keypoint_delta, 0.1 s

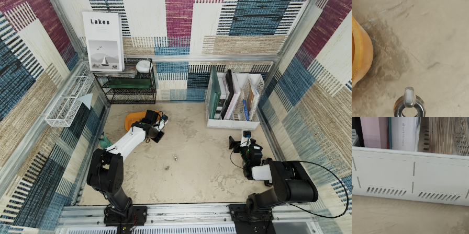R 371 806 479, 0 26 97, 100 -4 1, 89. L -106 793 494, 20 88 43, 78 12 -61, 4. Camera 904, 0 79 62, 100 0 0

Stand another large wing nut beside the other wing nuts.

R500500500 L511496467510491510518493505
